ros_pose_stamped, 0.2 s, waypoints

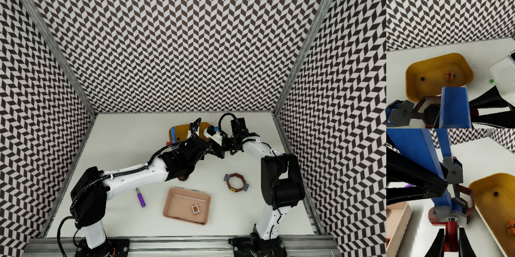R 369 -102 156, 11 90 -41, 98 -17 -13, 14. L 368 -63 215, 87 -17 -45, -19 -98 1, 12. Camera -114 -56 892, 63 0 -77, -1 -100 -1
right_pose: {position: {x: 0.3692, y: -0.1024, z: 0.1561}, orientation: {x: -0.665, y: -0.514, z: -0.379, w: 0.388}}
right_gripper: {position: 0.0142}
left_pose: {position: {x: 0.3678, y: -0.0626, z: 0.2148}, orientation: {x: 0.849, y: -0.080, z: 0.519, w: 0.052}}
left_gripper: {position: 0.0117}

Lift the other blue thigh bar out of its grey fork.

right_pose: {position: {x: 0.3677, y: -0.1249, z: 0.1571}, orientation: {x: -0.675, y: -0.495, z: -0.354, w: 0.417}}
right_gripper: {position: 0.0000}
left_pose: {position: {x: 0.3703, y: -0.0482, z: 0.2144}, orientation: {x: 0.848, y: -0.076, z: 0.522, w: 0.047}}
left_gripper: {position: 0.0000}
